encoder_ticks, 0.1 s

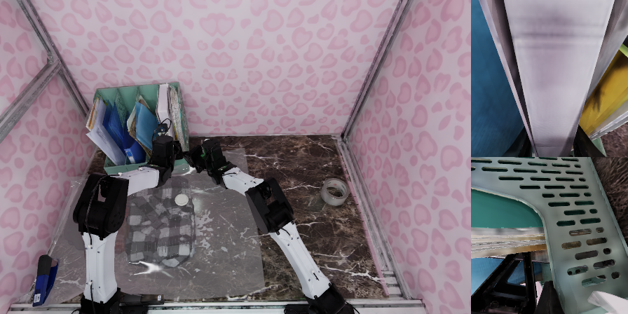R joints 34 151 119 17 -20 84, 559 144 96, 55 79 -25, -15 -21 -97, 0. L joints -15 125 81 21 -20 -10, 600 203 116, 93 10 -36, 13 -99 4, 42. Camera -125 -60 889, 64 0 -77, -1 -100 -1
2436,3771,3407,2236,1817,3005,0,1880,3471,2974,2291,1819,1935,42

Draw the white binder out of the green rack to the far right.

2435,3774,3409,2217,1817,3006,0,1883,3473,2973,2289,1824,1936,41
